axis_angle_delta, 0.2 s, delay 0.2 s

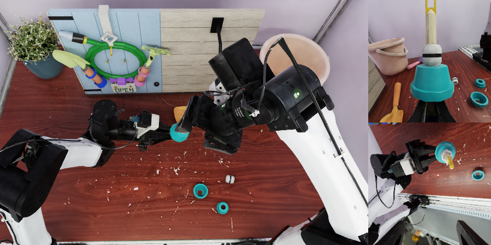R 223 -63 335, 7 48 -87, -26 -83 -48, 66. L 304 -22 158, -5 -100 -4, -99 6 -14, 11. Camera -7 -7 861, 44 -6 -90, -2 -100 5

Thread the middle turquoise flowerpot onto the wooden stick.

right position: -2.9 0.6 -5.6; rotation: -0.38 -0.30 0.87 40.2; gripper: 6.9
left position: 0.0 0.0 0.0; rotation: -0.16 -0.99 -0.05 0.1; gripper: 0.0
